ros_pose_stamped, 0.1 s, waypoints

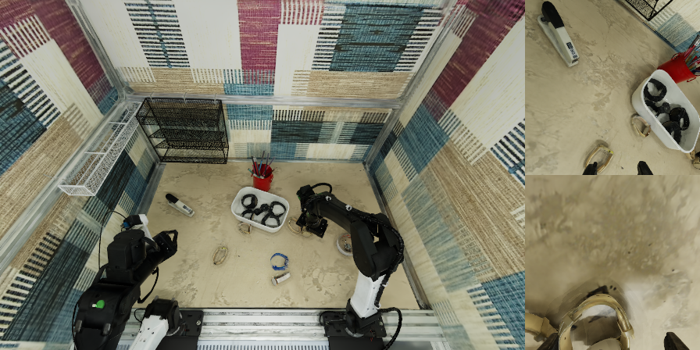R 329 -202 32, 4 -10 -99, -53 -84 7, 67. L 197 284 269, 79 -10 -61, 30 -81 51, 25. Camera -60 18 894, 62 -1 -78, 0 -100 2
right_pose: {position: {x: 0.3292, y: -0.2021, z: 0.0320}, orientation: {x: 0.959, y: -0.277, z: 0.032, w: 0.043}}
right_gripper: {position: 0.0672}
left_pose: {position: {x: 0.1973, y: 0.2842, z: 0.2690}, orientation: {x: 0.859, y: 0.257, z: 0.406, w: 0.177}}
left_gripper: {position: 0.0253}

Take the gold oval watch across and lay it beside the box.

right_pose: {position: {x: 0.3253, y: -0.2090, z: 0.0646}, orientation: {x: 0.957, y: -0.283, z: 0.035, w: 0.051}}
right_gripper: {position: 0.0668}
left_pose: {position: {x: 0.1974, y: 0.2840, z: 0.2683}, orientation: {x: 0.860, y: 0.257, z: 0.404, w: 0.177}}
left_gripper: {position: 0.0259}
